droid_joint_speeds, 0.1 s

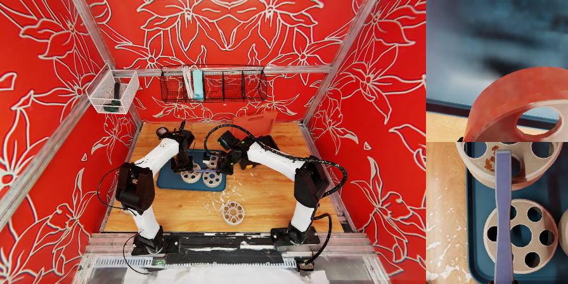R joints 42 103 85 -50 -18 -36, 277 15 136, 6 48 -87, 99 -15 -2, 12. L joints -23 103 83 -71 -1 -27, 301 182 101, -1 1 -100, 8 -100 -1, 42. Camera -143 45 865, 64 -2 -77, -5 -100 -2

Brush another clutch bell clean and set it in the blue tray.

[-0.06, 0.06, -0.03, -0.07, 0.02, -0.09, 1.00, 0.01, 0.01, 0.01, -0.03, 0.00, -0.46, 0.77]
